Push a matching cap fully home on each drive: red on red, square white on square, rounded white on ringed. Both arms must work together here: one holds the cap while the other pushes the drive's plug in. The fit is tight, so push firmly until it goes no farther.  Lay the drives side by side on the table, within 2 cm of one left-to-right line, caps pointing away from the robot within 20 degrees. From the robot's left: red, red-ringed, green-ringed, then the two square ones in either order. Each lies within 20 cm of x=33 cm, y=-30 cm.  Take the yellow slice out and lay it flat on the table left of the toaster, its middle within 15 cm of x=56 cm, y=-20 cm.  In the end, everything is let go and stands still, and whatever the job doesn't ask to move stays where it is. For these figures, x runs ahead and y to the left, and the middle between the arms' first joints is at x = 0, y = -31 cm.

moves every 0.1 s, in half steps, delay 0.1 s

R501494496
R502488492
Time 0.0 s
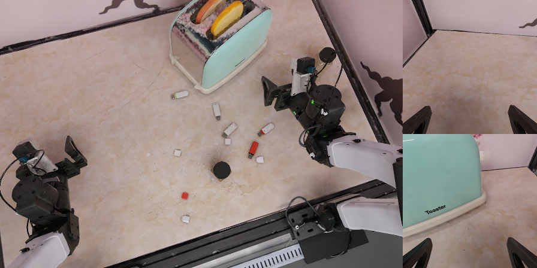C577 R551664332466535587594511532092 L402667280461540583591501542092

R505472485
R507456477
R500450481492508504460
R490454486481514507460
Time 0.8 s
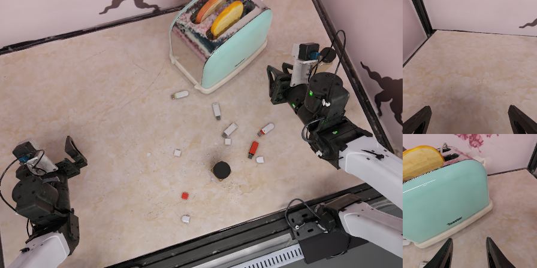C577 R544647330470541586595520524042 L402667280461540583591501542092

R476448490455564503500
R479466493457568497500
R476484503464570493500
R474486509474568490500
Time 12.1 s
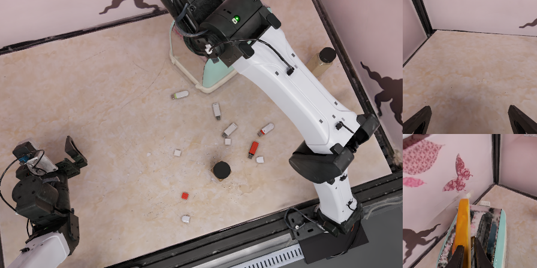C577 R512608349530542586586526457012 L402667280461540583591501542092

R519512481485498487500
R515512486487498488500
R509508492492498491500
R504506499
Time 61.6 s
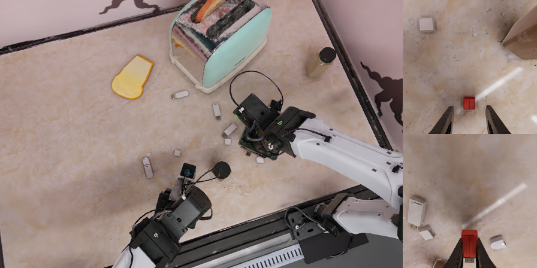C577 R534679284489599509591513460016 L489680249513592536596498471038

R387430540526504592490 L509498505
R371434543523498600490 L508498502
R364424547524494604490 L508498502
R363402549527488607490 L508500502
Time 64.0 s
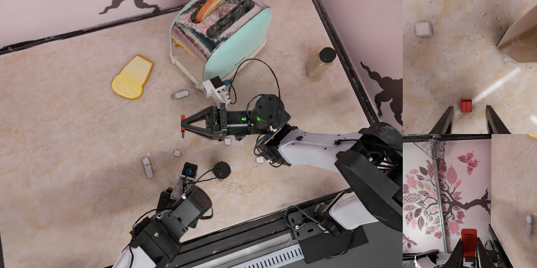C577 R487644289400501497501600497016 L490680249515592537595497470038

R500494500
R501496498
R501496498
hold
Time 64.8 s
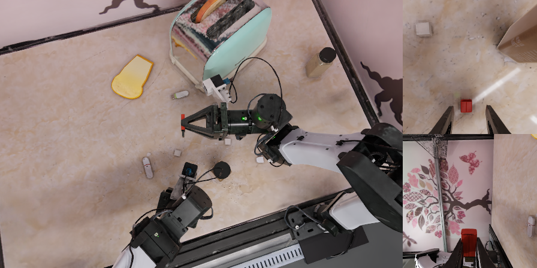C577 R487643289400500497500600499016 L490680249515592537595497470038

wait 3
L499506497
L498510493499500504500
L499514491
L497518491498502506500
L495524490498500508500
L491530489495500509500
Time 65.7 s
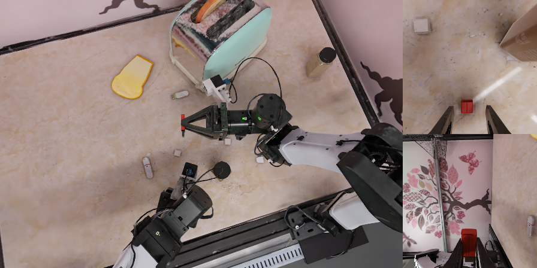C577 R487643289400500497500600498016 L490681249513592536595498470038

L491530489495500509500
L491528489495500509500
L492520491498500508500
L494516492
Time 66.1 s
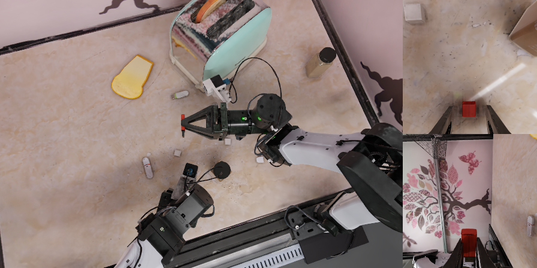C577 R487643289400500497500600498016 L489685248510594532595500470038

L496510492
L495508494
L495508494
L495508494
L494508494
L494508494
L494508492
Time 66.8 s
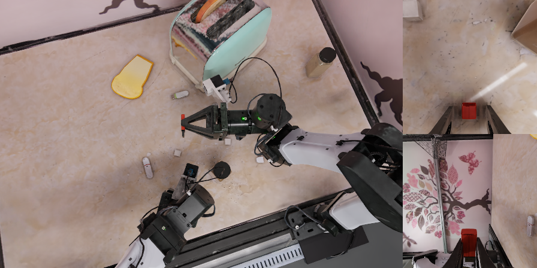C577 R487643289400500497500600498016 L489686248509594532595501470038

L494506494
L495504496
L495504494
L495504494
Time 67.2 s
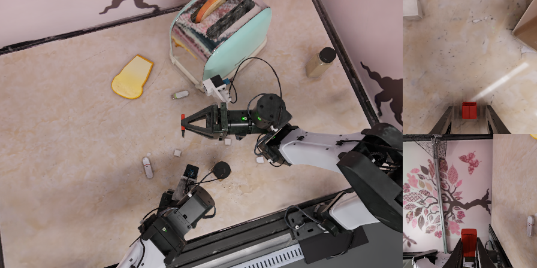C577 R487643289400500497500600498016 L489686248508594533595502469038

L495504494
L495504494
L497504495
L497504497
L497504497
L497504495
L497504497
L495506494496500501468
L495508494496500501468
L494508494496500501484
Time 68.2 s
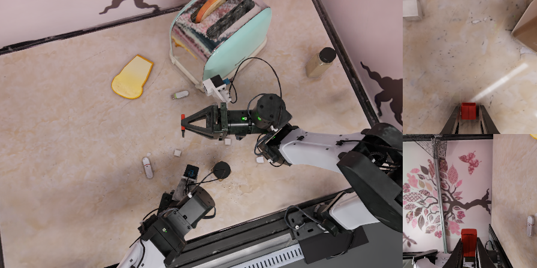C577 R487643289400500497500600498016 L489686248509594533595502470019

L494508494495500503490
L499496496498502499490
L503486499501502496490
L509458505508500488490
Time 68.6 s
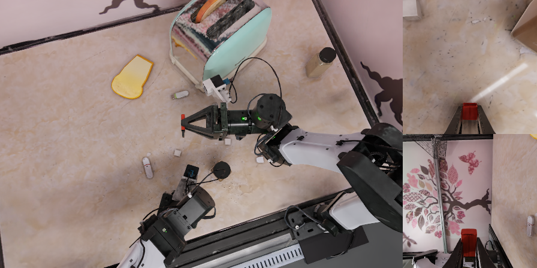C577 R487643289400500497500600498016 L489686248509594534595502470016

L515432513517500480490
L525410529518488455490
L529404543515478433490
L526416556503466411490
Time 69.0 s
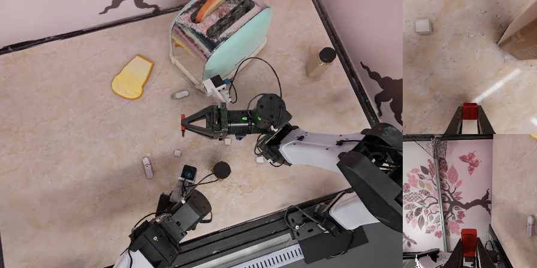C577 R487643289400500497500600498016 L490679249518590540596493472016

L530424564497462394490
L537416570495466383490
L544402575497472375490
L541380578502482373490
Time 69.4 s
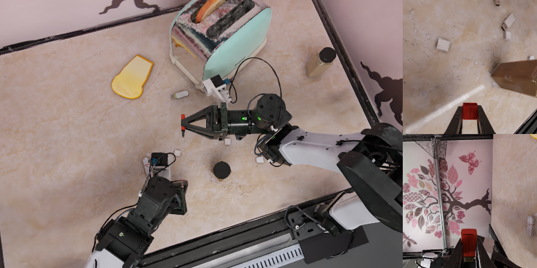C577 R487643289400500497500600498016 L488674258543578545588452498016

L533368575507492372490
L518362564508506381490
L505356550511516386490
L499352537516528402490
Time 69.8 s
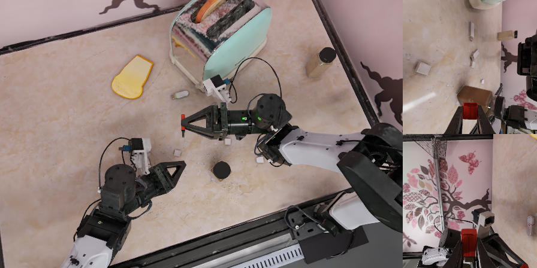C577 R487643289400500497500600498016 L487664270571547552548413513016

L493356523521536414490
L507376513522540436490
L518394508525538453490
L532410506525532472490
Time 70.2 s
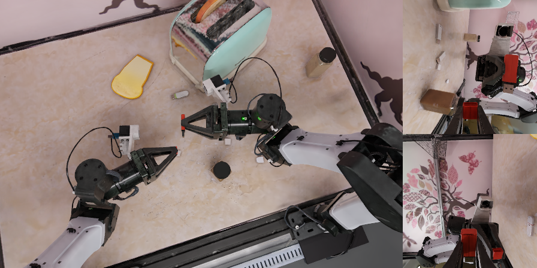C577 R487643289400500497500600498016 L485653276587515548510401513016

L534424504526522485490
L525442501521514492490
L516458501518512495490
L508466502516508497490
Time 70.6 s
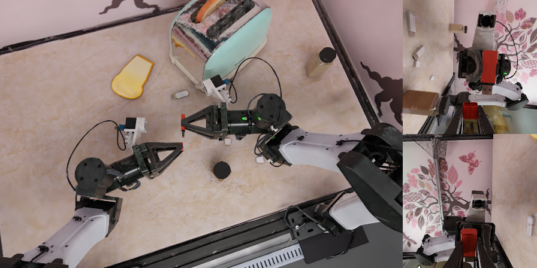C577 R487643289400500497500600498016 L488647276591506542502400508016

L505468504516508497490
L505470504515508498490
L505470504515506498490
L505474504513506500490
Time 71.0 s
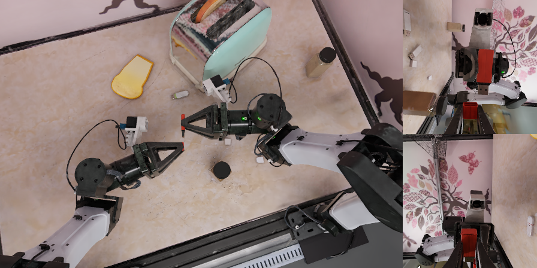C577 R487643289400500497500600498016 L489645277591504540501400506016

L502484501509504499490
L501492498
hold
hold
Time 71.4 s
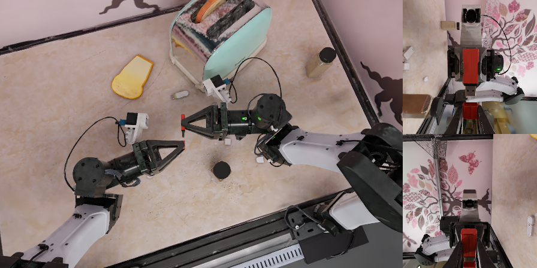C577 R487643289400500497500600498016 L489642277592501538501400501016

L499504502
L499504502
L499504502
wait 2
R504502493500494500490
R509500486498486499490
R509500486498488499490
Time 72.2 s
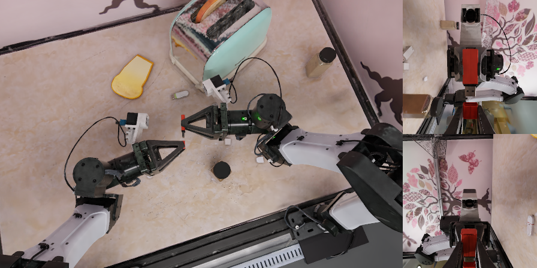C577 R487643288400500496500600498016 L489643277592501538501400501016

R507500492498492499490
R503500490498494499490
R499500489498494499490
R499500489500494500490
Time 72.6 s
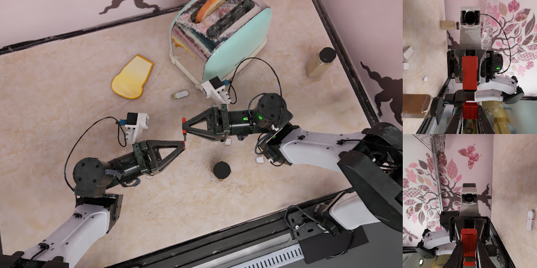C577 R488643287400500491500600498016 L489643277592501538501400501016

R500500487500492500490
R499500489500492500490
R500500487500494500490
R499500489500494500490
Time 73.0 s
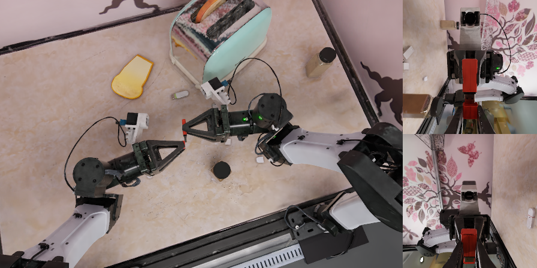C577 R488643286401500489500600497016 L489643277593501538501400501016

R500500494
R499498496
R499498496
R499498496
hold
R499498496
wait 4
R501500509500504500490
R502500520501510498490
R504502522501512498490
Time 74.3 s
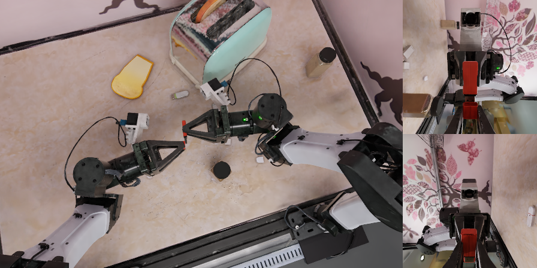C577 R488643285401500488501600497016 L489643276593501538501400501016

R504500526500514500490
R500502521496512499490
R498502514492510500490
R497502510492506500490
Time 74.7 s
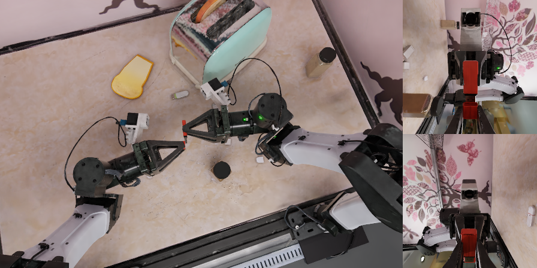C577 R488643285401501489501600496016 L489643276593501538501400501016

R498502508494504500490
R498502506
R498502508
R498502506
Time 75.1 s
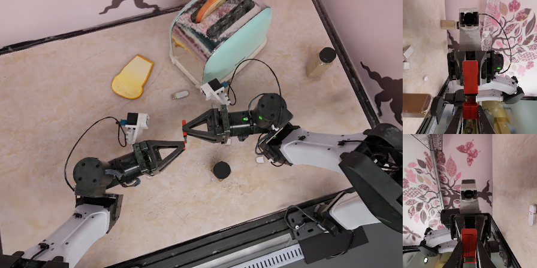C577 R488643285401501489501600493016 L489643276593501538501400501016

R499502504500502500490
R497502501
R498502499500500500490
R497502497
R498502493500498500490
R497502495
R497502495
R497502495
R497502495
R497502495
R497502495
R497502495
R497502495
R497502495
R497502495
R497502495
R497502495
R497502495
R499502497
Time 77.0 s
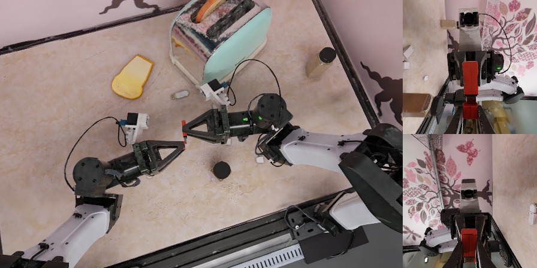C577 R488643285401501489501600493016 L489643276593501537501400501016

hold
hold
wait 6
R501502509500504500490
R502500520500510500490
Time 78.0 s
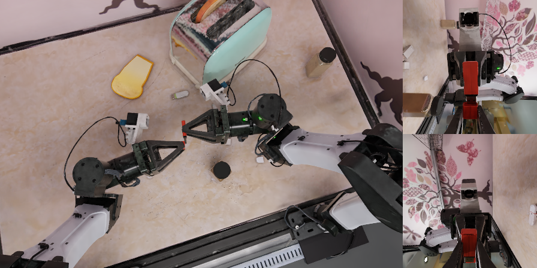C577 R488643285401500489501600494016 L489643276593501537501400501016

R503500524500512500490
R504502526500514500490
R500502521504512499490
R497502516508510500490
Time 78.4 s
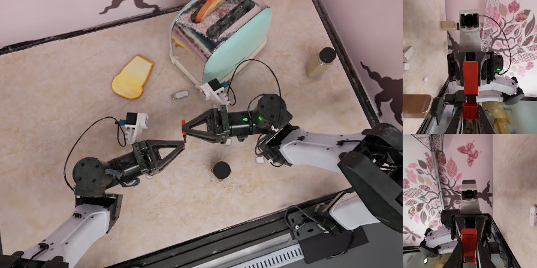C577 R488643285401500490501600494016 L489643277592501539501400501016

R496502511508508500490
R498502506506504500490 L504500495
R500502506 L504500495
R500502506 L504500495
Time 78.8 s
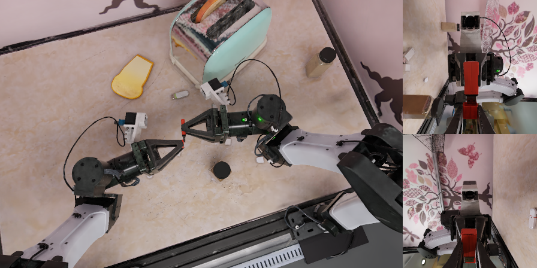C577 R488643286400500491500600496016 L489643277592501539501400501016

R499502504 L504500495
R499502502503500499490 L504500495
R499502497 L504500495
R497502495503498499490 L504500495
R498502493 L503500497
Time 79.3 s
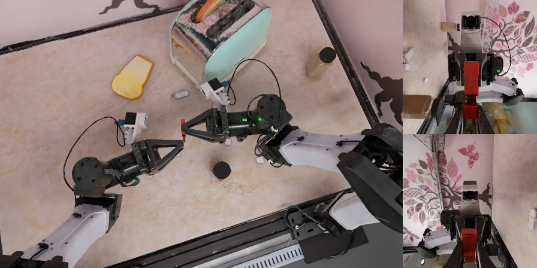C577 R488643286400500491500600496016 L489643277592501539501400502016

R497502489503494499490 L503500497
R497502489 L503500497
R497502489 L503500497
R497502491 L503500497
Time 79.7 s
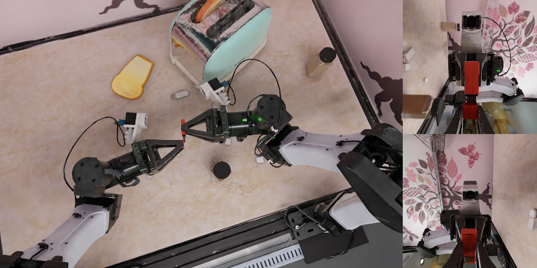C577 R488643286400500491500600497016 L489643277592501539501400502016

R497502491 L503500497
R497502491 L503500497
R497502491 L503498497
R497502491 L503498497
R497502491 L503498497
R497502491 L503500497
R497502491 L503500497
R497502491 L503498497
R497502491 L503498497
R497502491 L503498497
R499502504500502500490 L503498497
R501500517500508500490 L503498497
R502502520500510500490 L503498497
R502500521500512500490 L503498497
R501500517508508500490 L503498497
R499502510515506500490
R500500508515504500490
R498502506511504499490
R498502506506504500490
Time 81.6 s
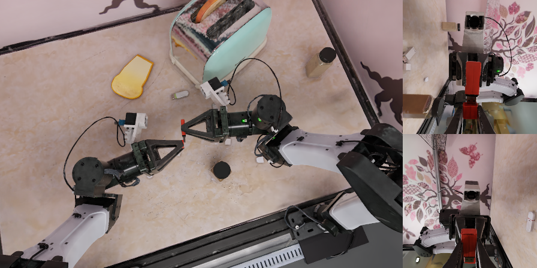C577 R488643286400500491499600502016 L489643277592502539501400502016

R498502506 L503498499
R499502504503502499490
R499502502 L503496499
R499502497501500498490
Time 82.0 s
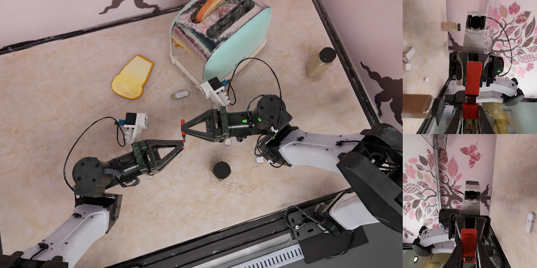C577 R488643286400500491499600504016 L489643277592502539501400502016

R499502496501498498490 L503496499
R498502493501496498490 L503498499
R497502491 L503496499
R497502489
R497502491 L503496499
R497502491 L503496499
R497502491 L503496499
R499502491 L503496499
R499502491 L503496499
R497502491 L503496499
R497502491 L503496499
R497502491 L503496499
R499502491 L503496499
R499502491
R497502491 L503496499
R499502491 L503496499
R501502504500502500490 L503496499
R501500517502508501490 L503496499
R502500520502510501490 L503496499
R503500524502512501490 L503496499
R500500519502510501490 L503496499
R498500514502510501490 L503496499
R499502510500506500490
R498502508
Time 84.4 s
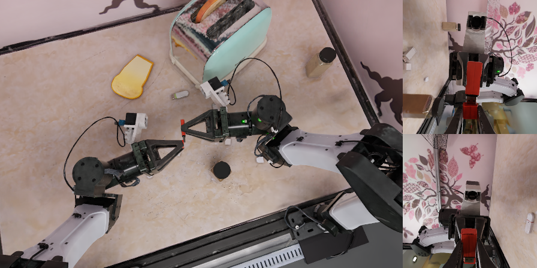C577 R488643286400499491499600505016 L489643277592502539501400502016

R498502506
R498502506501504498490 L503496499
R499502504501502498490
R497502501
R498502499499500497490
R497502497499498497490
R496502492499496497490
R497502491
R497502491
R497502491
R497502491
R497502491
R497502491
R497502491
R497502491 L503496499
R497502491
R497502491 L503496499
R497502491 L503496499
R497502491 L503496499
R497502491 L503496499
R497502491 L503496499
R499502504500502500490 L503496499
R501500517502508501490 L503496499
R502500520502510501490 L503496499
R503500524502512501490
R502500520503510499490
R503502518504508499490
R500502513503506499490
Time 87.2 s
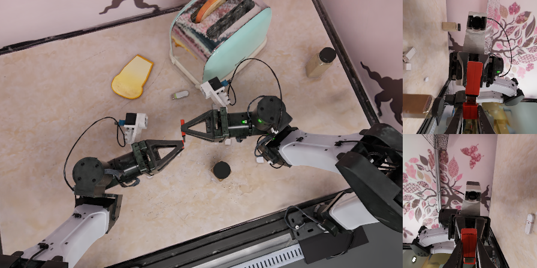C577 R487643286400499492499600505016 L489643277592502539501400502016

R500502508502504501490
R500502508
R500502508
R499502504501502498490
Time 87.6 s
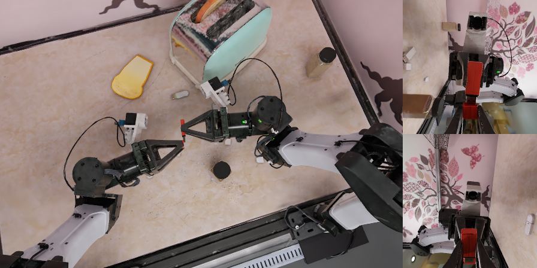C577 R487643286400499492498600506016 L489643277592502539501400502016

hold
R498502499499500497490
R499502497
R498502493499496497490
R497502491
R497502491
R497502491
R497502491
R499502491
R497502491
R497502491
R499502491
R499502491
R497502491
R499502491
R499502491
R499502491
R497502491
R497502501498498499490
R498500512500500500490
R497500516
R497500522
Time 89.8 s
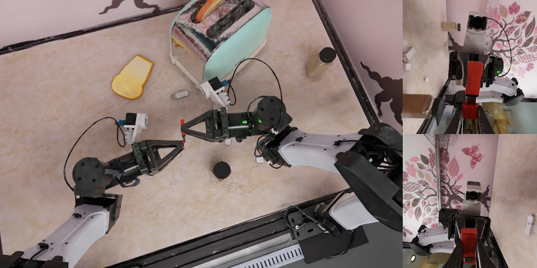C577 R487643286400498492498600507016 L489643277592502539501400502016

R497500524
R497500524
R493504523489508496490
R488508519478512495490
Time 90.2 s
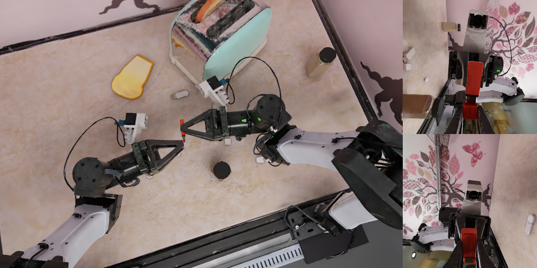C577 R487643286401498489497600507016 L489643277592502539501400502016

R487508515478512495490
R486506510483512495490
R489504509489510496490 L503498497
R489504507492508498490 L504498493
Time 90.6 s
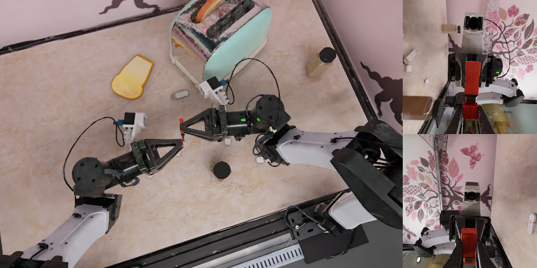C577 R487643286400498492498600501016 L488643278591502541501400502016

R492504506492506498490 L507498492
R492504506494506498490 L507498492
R492504506495506496490 L507498492502506501490
R492504506495506496490 L507498492
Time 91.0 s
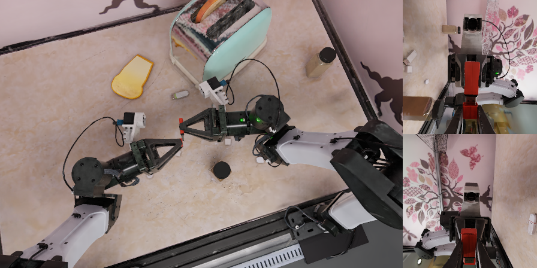C577 R487643287400498493498600500016 L488643278591502542501400502016

R492504506495506496490 L507498492502506501490
R492504506495506496490 L507498492502506501490
R492504504495506496490 L507498492502506501490
R492504504495506496490 L507498492502506501490
R492504504495506496490 L507498492502506501490
R492504504495504496490 L507498492502506501490
R492504504495504496490 L507498492502506501490
R492504504495504496490 L507498492502506501490
R492504504495504496490 L507498490502506501490
R495502509496506499490 L507500490
R500500515500508500490 L506504489498504499490
R502498528500512500490 L510506480497510501490
R503498543500518500490 L518508470497516501490
R507496557500524500490 L523510459497520501490
R509494570500530500490 L528512450496526501490
R510494568500530500490 L528510452496526501490
R510494568500530500490 L527510454496526501490
R505494558498526499490 L520506462497520501490
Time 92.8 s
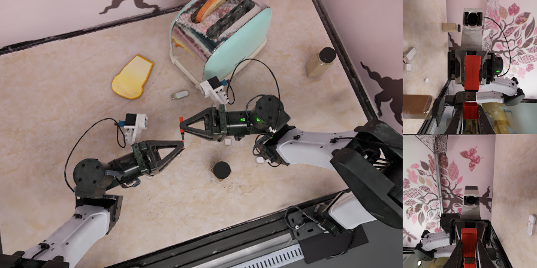C577 R487644288400499495499600500016 L491643275593502537501400502016

R502494547496520499490 L489504494
R500494534496514499490 L472500514499492502490
R500494527496510499490 L470498522500488500490
R501494523496508499490 L466498529500484500490
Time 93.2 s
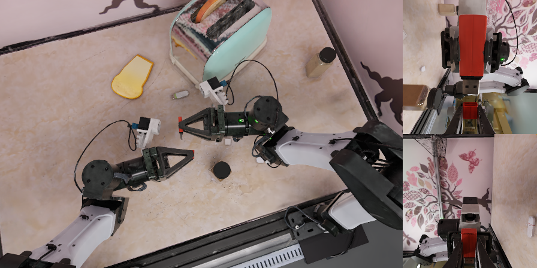C577 R486644287400499496499600499016 L495643272596502529501400502016

R502492521496506499490 L466496533500482500490
R503492524496508499490 L466496533500482500490
R505492525498508499490 L467494532502482501490
R507490532498510499490 L470496528500486500490
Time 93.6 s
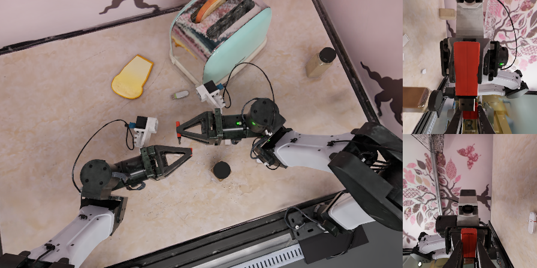C577 R485645285400500492500600498016 L493643273595502532501400502016

R508488536498512499490 L471496525500488500490
R509488538500512500490 L474496523500488500490
R509486538499514502490 L474498521500488500490
R509484538501514503490 L474498521500490500490
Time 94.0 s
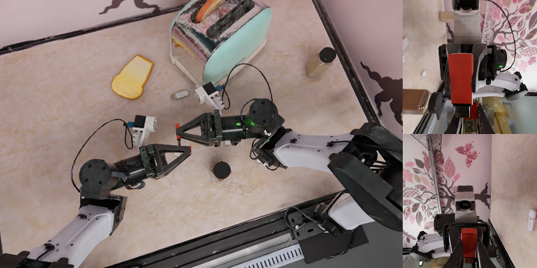C577 R485645284400501491501600497016 L493643274594501534501400501016

R508484540501514503490 L478498516500492500490
R506484533501512503490 L488498511
R506486529501510503490 L494500505
R504488520499508502490
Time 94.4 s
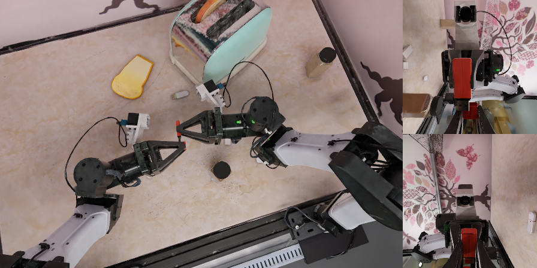C577 R485645286400501493501600497016 L490643276593501537501400501016

R503490511
R501492504
R499496502
hold
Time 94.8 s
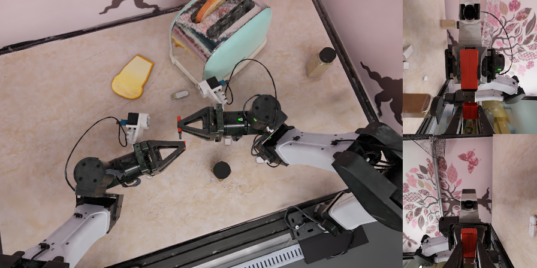C577 R485644288400500496500600497016 L490643276593501537501400501016

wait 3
R506500500500496500490
R510500501498494499490
R508500496498492499490
R502502486498490499490
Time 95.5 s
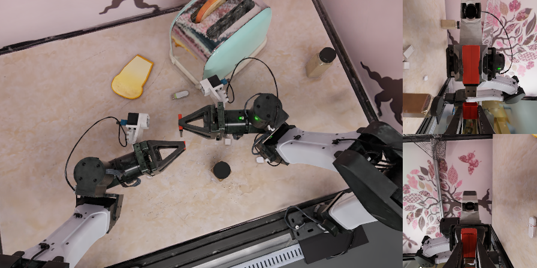C577 R486643289400500497500600497016 L490643276593501538501400502016

R500502481501490498490
R499502483501492498490
R498502487501492498490
R498500487500494500490
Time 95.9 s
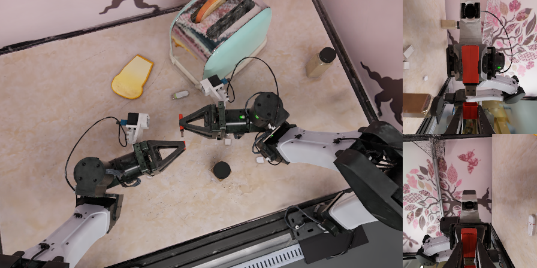C577 R486644289400501496501600496016 L490643276593501538501400502016

R500500487502494501490
R500500487502494501490
R501500490
R500500492
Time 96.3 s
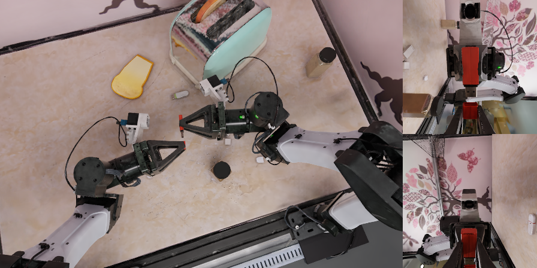C577 R486643288400501494501600495016 L490643276593501538501400502016

R501500496
hold
hold
hold
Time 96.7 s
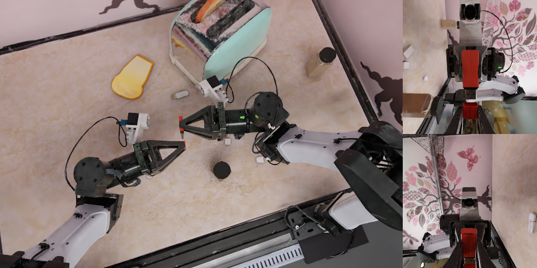C577 R486643288400501493501600496016 L490643276593501538501400502016

hold
R501500498502498501490
R503502499504496499490
R501502498
hold
R498502493
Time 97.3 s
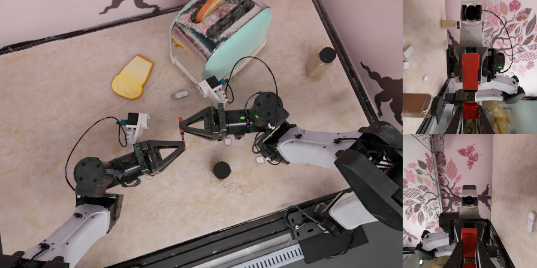C577 R486643287400501491501600498016 L490643276593501538501400502016

R497500491498496499490
R497502489498494499490
R497502489498494499490
R497502489498494499490
